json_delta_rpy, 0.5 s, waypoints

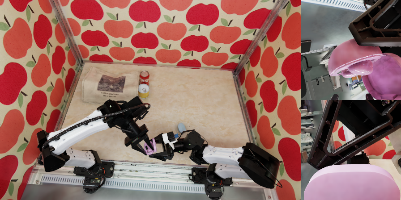R 53 20 213, -21 97 9, 97 22 -8, 58. L 31 31 267, -51 -62 -59, 55 -77 33, 28. Camera -182 24 974, 54 1 -84, 6 -100 2

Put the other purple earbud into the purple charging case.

{"right": {"position": {"x": 22.8, "y": -10.2, "z": 3.4}, "rotation": {"roll": -2.6, "pitch": -5.5, "yaw": -36.5}, "grip": 0.49}, "left": {"position": {"x": 27.3, "y": 13.7, "z": 22.1}, "rotation": {"roll": 2.9, "pitch": -46.6, "yaw": -18.4}}}
